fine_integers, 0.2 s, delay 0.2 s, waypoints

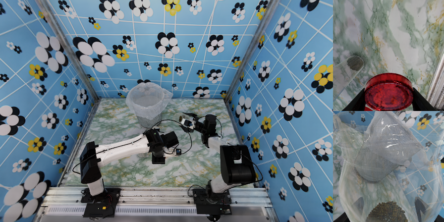R 391 -154 187, 57 81 -15, 68 -37 63, 74. L 175 -17 136, 14 -4 -99, -99 -2 -14, 62. Camera -112 -57 887, 63 0 -78, 1 -100 0
39111,-15352,18708,-15339,-16566,-19318,7422,17501,-1727,13584,-21813,21538,-1866,6226

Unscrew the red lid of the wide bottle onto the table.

48229,-15220,28472,-17533,-18192,-22882,5526,12184,-885,4946,-18257,25371,156,4321
